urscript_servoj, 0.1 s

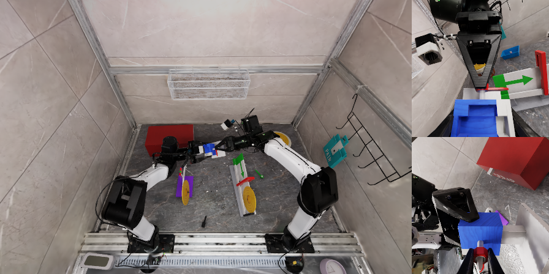R joints 26 101 88 -33 -50 18, 355 4 255, 8 88 -47, 51 -44 -74, 17. L joints -15 92 48 33 61 40, 350 55 241, 23 -97 -7, -85 -16 -51, 56. Camera -116 60 901, 64 0 -77, 0 -100 0
servoj([0.4495, 1.7680, 1.5329, -0.5739, -0.8666, 0.3102]) # right
rq_move(209) # right
servoj([-0.2653, 1.6046, 0.8462, 0.5839, 1.0586, 0.6967]) # left
rq_move(104) # left

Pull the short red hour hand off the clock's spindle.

servoj([0.4061, 1.7311, 1.5440, -0.6638, -0.8801, 0.2723]) # right
rq_move(255) # right
servoj([-0.2611, 1.6044, 0.8421, 0.5888, 1.0484, 0.6930]) # left
rq_move(213) # left
